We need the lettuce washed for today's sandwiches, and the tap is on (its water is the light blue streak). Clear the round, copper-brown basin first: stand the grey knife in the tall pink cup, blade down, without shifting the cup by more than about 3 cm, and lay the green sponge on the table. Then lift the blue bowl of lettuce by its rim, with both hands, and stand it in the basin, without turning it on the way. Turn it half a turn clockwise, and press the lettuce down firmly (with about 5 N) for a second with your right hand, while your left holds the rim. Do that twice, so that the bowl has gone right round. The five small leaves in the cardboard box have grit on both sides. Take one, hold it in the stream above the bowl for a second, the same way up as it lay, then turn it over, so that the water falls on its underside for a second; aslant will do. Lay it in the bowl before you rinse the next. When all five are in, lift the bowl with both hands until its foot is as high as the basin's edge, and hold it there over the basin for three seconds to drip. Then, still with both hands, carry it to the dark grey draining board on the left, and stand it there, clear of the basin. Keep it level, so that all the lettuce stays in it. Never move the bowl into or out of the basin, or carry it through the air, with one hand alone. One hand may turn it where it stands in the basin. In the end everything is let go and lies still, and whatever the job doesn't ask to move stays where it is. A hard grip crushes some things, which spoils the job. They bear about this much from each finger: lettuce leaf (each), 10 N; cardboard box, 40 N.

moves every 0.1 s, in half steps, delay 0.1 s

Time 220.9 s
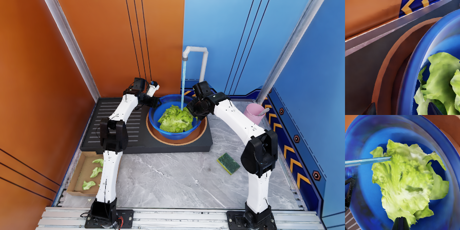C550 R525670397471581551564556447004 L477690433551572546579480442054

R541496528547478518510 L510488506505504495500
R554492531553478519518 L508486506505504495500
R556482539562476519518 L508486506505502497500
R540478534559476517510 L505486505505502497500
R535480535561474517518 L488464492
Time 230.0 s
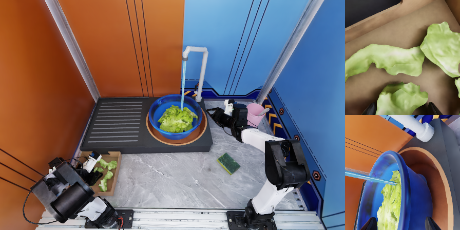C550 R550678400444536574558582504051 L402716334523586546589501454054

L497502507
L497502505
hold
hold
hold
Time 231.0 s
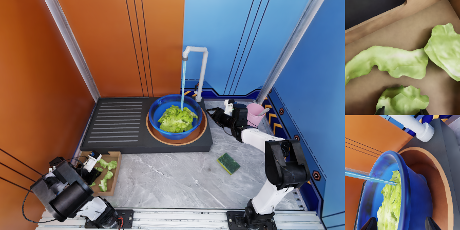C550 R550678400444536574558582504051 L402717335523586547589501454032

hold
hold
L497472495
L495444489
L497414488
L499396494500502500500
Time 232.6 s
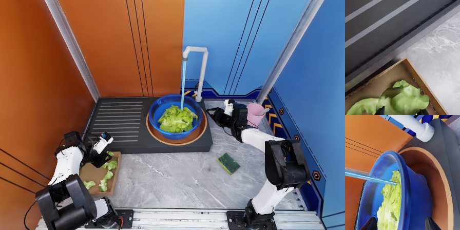C550 R550678400444536574558582504051 L420695346533585541582495443032

L552466558498500492500
L542472548
L539470553501496496500
L541470556501496496500
L550464569503496495500
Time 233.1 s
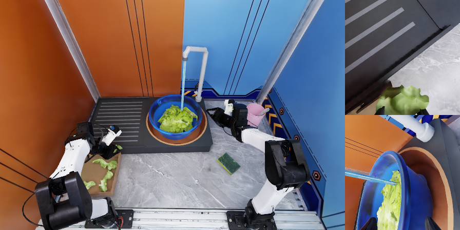C550 R550678400444536574558582504051 L431691353538585537580490441032

L539470557503496497500
L539470557505494495500
L544468560505492495500
L553464572505492495500
L545468562505494497500
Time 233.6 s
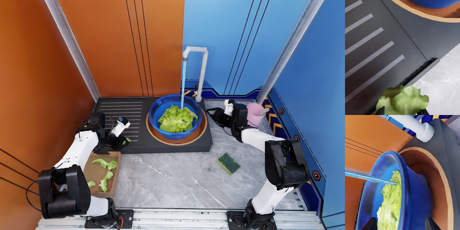C550 R550678400444536574558582504051 L442687362541584536579487441032

L543468562507492494500
L545470564505490495500
L556466574506490492500
L547470563507492494500
L545470562507490494500
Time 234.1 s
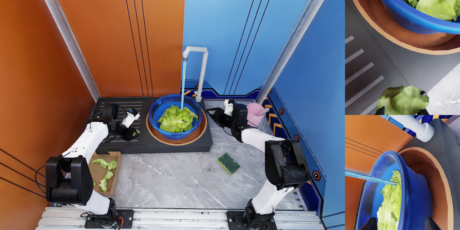C550 R550678400444536574558582504051 L453683371543583536579484442032

L547468565506488492500
L558464575508488492500
L547470563509490494500
L549470563508490492500
L552470566508488492500
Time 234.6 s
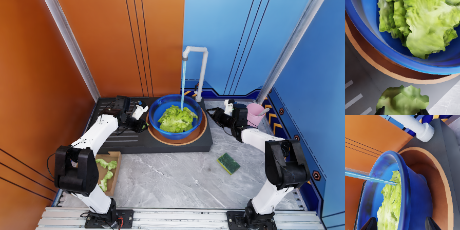C550 R550678400444536574558582504051 L464680380545581537581481444032

L563466578508486490500
L549472565508488492500
L551472564508488490500
L552472566508486490500
L563468578510486488500
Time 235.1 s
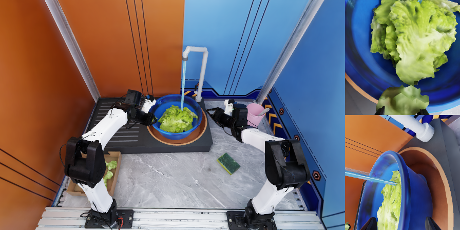C550 R550678400444536574558582504051 L475677388547579540582477448032

L551474564508488490500
L555476561508488490500
L556474565508486490500
L565470578510484488500
L553476564508486490500
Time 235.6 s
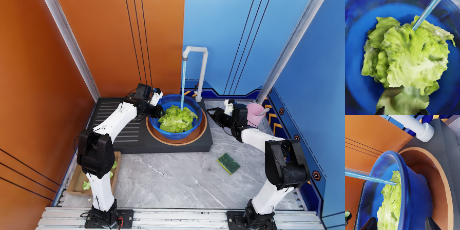C550 R550678400444536574558582504051 L487674398549576543584472453032

L553480562508486488500
L553480564508484488500
L566476575509484486500
L553480562508486488500
L552484556506486488500
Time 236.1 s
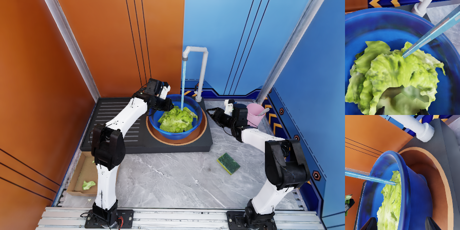C550 R550678400444536574558582504051 L499672408551572547585467459032

L545484553506486488500
L545484555506486488500
L537490547504488491500
L531496536503490493500
L524498532503492495500
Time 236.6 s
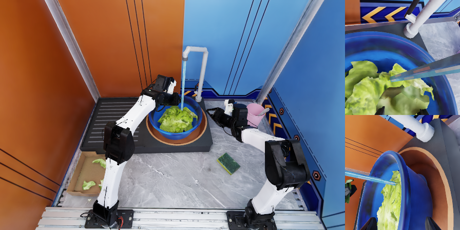C550 R550678400444536574558582504051 L508669416553568551585462463032

L519498531503492495500
L517498529503492497500
L514498528503494497500
L516500525503494497500
L514500524503494497500
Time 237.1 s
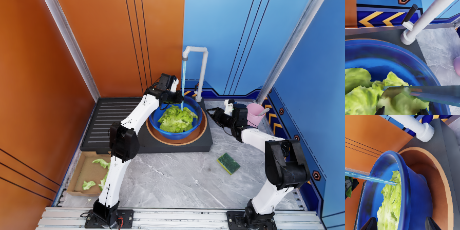C550 R550678400444536574558582504051 L512669419553566553585459466032

L513500522503496497500
L508502519
L504502518
L501502514
L502500516
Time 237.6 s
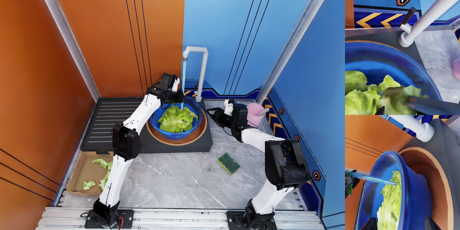C550 R550678400444536574558582504051 L514669420553566553585458468032

L502500516
L502500516506498501500
L501502514
L503498512
L502494510
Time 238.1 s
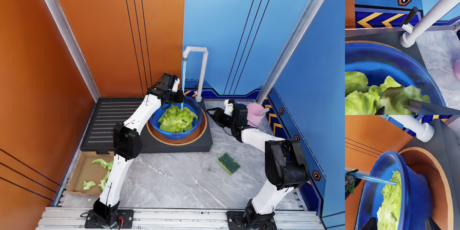C550 R550678400444536574558582504051 L514670421552566553585458468032

L501490506
L501492504
L500494502
L500496500
hold
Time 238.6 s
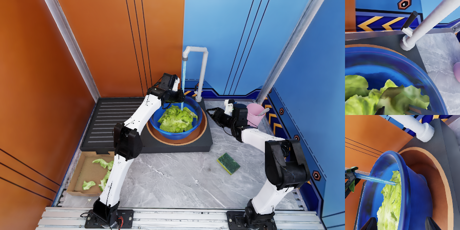C550 R550678400444536574558582504051 L514669422553565555585458468032

hold
hold
hold
hold
hold
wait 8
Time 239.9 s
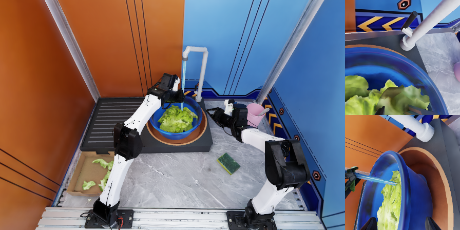C550 R550678400444536574558582504051 L514670422553565555585459467032

L500488498503494493500
L500480500508488488500
L500460500515478476500
L506422507527472463500
L511394512535468453500
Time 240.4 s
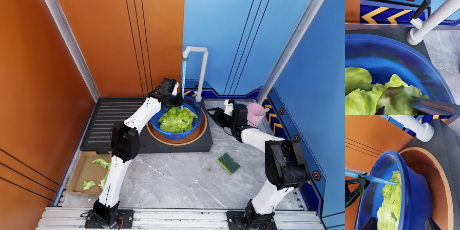C550 R550678400444536574558582504051 L513676420550566556586457473032

L513380520539466446500
L511384522537466445500
L507396521534468443500
L506402519532470442500
L503404514530472440500
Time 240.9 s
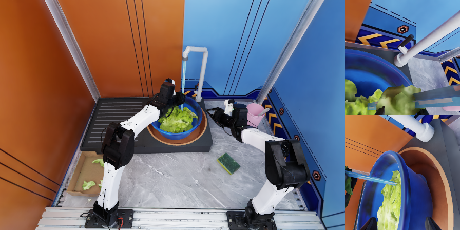C550 R550678400444536574558582504051 L514666421552543574578440480032

L503398512531474438500
L500394508531476436500
L497392505530478434500
L497392503528480434500
L494396501528482432500
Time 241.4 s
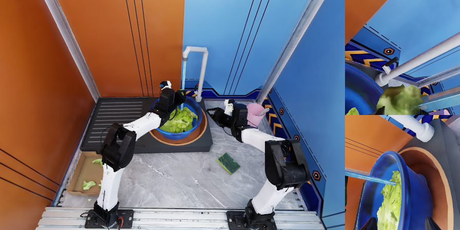C550 R550678400444536574558582504051 L515659422549518586560422482032

L494398499528486432500
L493410497526488433500
L493424497522490436500
L496440499520494436500
L498460502517496437500
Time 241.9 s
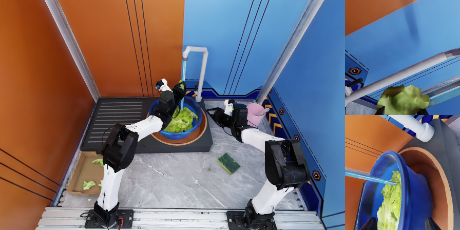C550 R550678400444536574558582504051 L514642422542486590530409472032

L499478506515498439500
L501480506513500440500
L498466502517504439500
L498452500520504436500
L496448499520506436500
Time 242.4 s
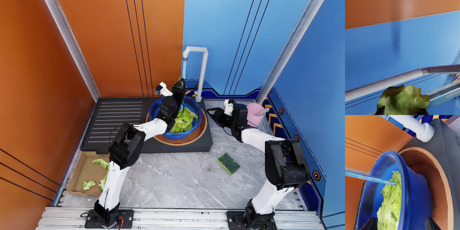C550 R550678400444536574558582504051 L514638423531466589499406465032

L498454498520508436500
L498464498519510438500
L498470498517512441500
L498476498516514443500
L498478500516516443500
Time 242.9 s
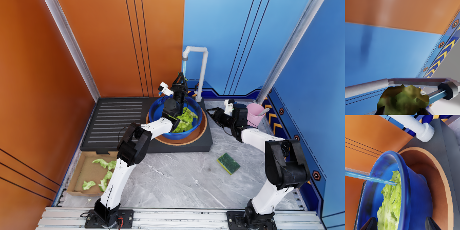C550 R550678400444536574558582504051 L513629422517445582465419453032

L500484500514514452500
L502492502510514463500
L505506503505510476500
L507510505501508487500
L510516508501506494500
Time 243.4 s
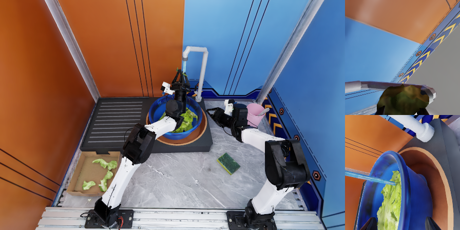C550 R550678400444536574558582504051 L512623421506435576444435449032

L512520510497506497500
L512520510
L514522509
L512520510
L512516506
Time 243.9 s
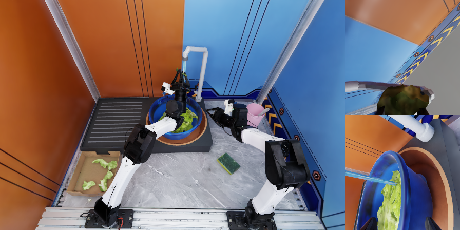C550 R550678400444536574558582504051 L512624422505435576442436449032

L507506505
L504498501
hold
hold
hold
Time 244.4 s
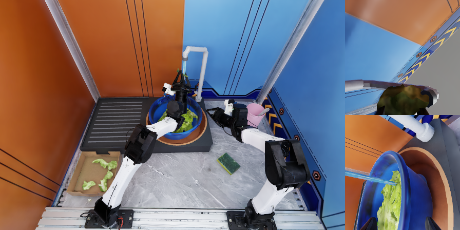C550 R550678400444536574558582504051 L513625422506436576441436451032

hold
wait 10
L498506500497498507500
L496514501492496512500
L494528501484494522500
L489526498478492528500
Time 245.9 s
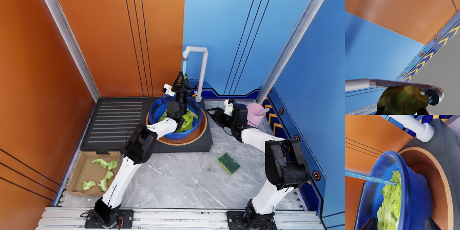C550 R550678400444536574558582504051 L514630423509439579444432453032

L482506492478490532500
L478488486481490533500
L478490486479490535500
L482506492476492538500
L481522498472492541500
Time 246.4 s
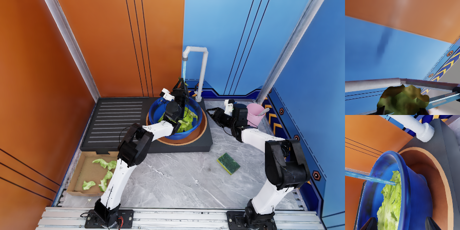C550 R550678400444536574558582504051 L514638422518457588463414465032

L480532500470492542500
L476534501471492543500
L471532500471492543500
L471530500471492543500
L471530498471492543500
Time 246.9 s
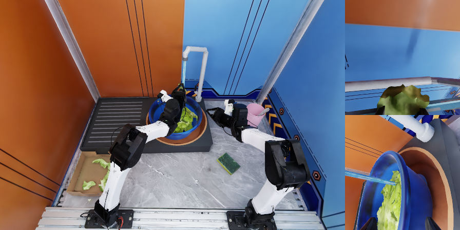C550 R550678400444536574558582504051 L514648422525481595488402484032

L471532498471494543500
L469538499469494544500
L467540497469496546500
L467538497469496546500
L469528497471498543500
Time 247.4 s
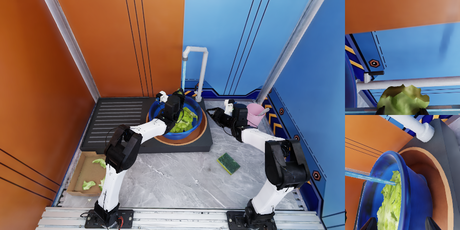C550 R550678400444536574558582504051 L512659422527509596515401505032

L469516499472498541500
L467510499472498541500
L465512500472500541500
L465524498471500543500
L465540498467502544500
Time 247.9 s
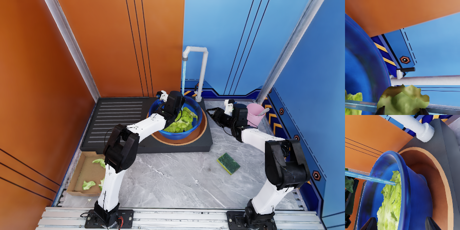C550 R550678400444536574558582504051 L511666421525534591539411522032

L467556497465502547500
L467574499462502548500
L465590498458504550500
L462592496456504551500
L460594495459504546500
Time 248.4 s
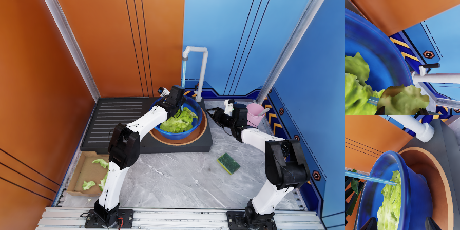C550 R550678400444536574558582504051 L510672421519555581560428535032

L459598491461504544500
L461600490471502533500
L466598493481500525500
L470570496489498517500
L474544502496496511500
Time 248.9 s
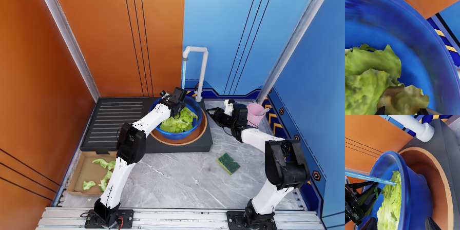C550 R550678400444536574558582504051 L507687420511572568573447544032

L479520509501494506527
L480512511503494505527
L480510511503494505515
L480510511501494506500
L479510509501494506500
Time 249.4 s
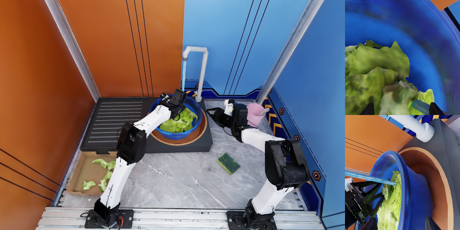C550 R550678400444536574558582504051 L507690419511573567574449544058

L481508508501496506500
L487472495501496506500
L492436481
L479402460497496505500
L466370442497496503500
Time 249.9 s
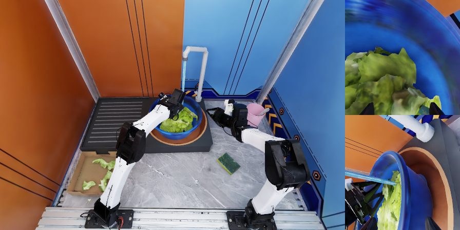C550 R550678400444536574558582504051 L503690420506574567574452546058

L447384428495492503500
L435396422495490503500
L427426420493488506500
L439460440493488504500
L436478443491488506500
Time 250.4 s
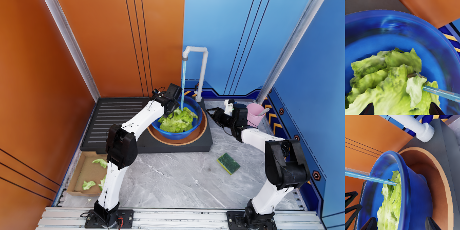C550 R550678400444536574558582504051 L494676409500577564575458551058

L433484441491486506500
L425478431491486506500
L441462446498488500500
L441460448500488500495
L438468444498488502495
